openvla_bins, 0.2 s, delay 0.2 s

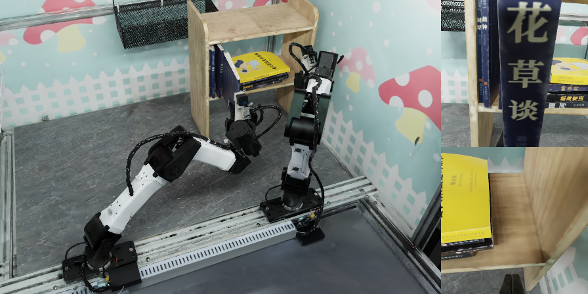R 284 -247 1452, -22 -27 94, 97 -18 18, 0. L 43 -138 1348, -29 -75 59, 96 -22 20, 9. Camera 1018, 1 -75 -66

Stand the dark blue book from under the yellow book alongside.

128 128 128 128 128 128 0 123 114 139 120 128 120 0
